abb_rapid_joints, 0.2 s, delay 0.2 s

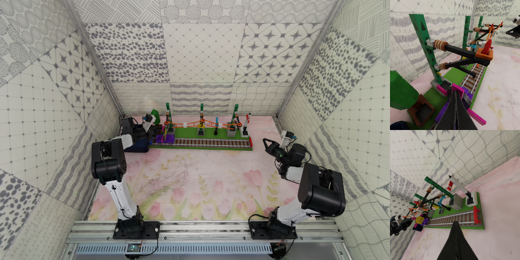R joints -22 89 29 47 -44 34, 396 -337 159, 91 38 -17, 17 -71 -69, 0. L joints 11 115 71 6 62 35, 488 248 151, 53 -81 -26, -83 -55 0, 0. Camera -135 44 878, 64 0 -76, 0 -100 0
T_ROB_R: MoveAbsJ [-22.2,89.4,29.0,46.6,-44.1,33.9], vmax, fine, tool0;
T_ROB_R: g_MoveTo 0.0;
T_ROB_L: MoveAbsJ [10.5,114.7,71.1,6.3,62.3,34.8], vmax, fine, tool0;
T_ROB_L: g_MoveTo 0.0;

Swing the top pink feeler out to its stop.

T_ROB_L: MoveAbsJ [14.1,114.0,70.1,5.1,61.6,36.7], vmax, fine, tool0;
